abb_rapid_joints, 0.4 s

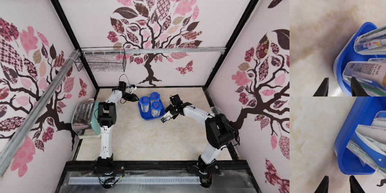R joints 23 101 67 -28 -11 -109, 372 -111 84, 35 35 -87, 62 61 49, 32. L joints -6 137 113 -44 40 11, 525 139 80, 23 -67 -71, -51 -70 50, 35. Camera -124 50 910, 63 2 -77, 0 -100 -2
T_ROB_R: MoveAbsJ [23.4,100.9,66.5,-27.8,-10.8,-109.2], vmax, fine, tool0;
T_ROB_R: g_MoveTo 31.7;
T_ROB_L: MoveAbsJ [-5.6,137.0,113.4,-43.5,40.2,11.4], vmax, fine, tool0;
T_ROB_L: g_MoveTo 34.6;

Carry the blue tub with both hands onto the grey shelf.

T_ROB_R: MoveAbsJ [25.0,107.0,66.4,-21.2,-9.8,-107.5], vmax, fine, tool0;
T_ROB_R: g_MoveTo 31.0;
T_ROB_L: MoveAbsJ [-8.5,141.0,113.2,-38.0,38.8,7.7], vmax, fine, tool0;
T_ROB_L: g_MoveTo 34.2;
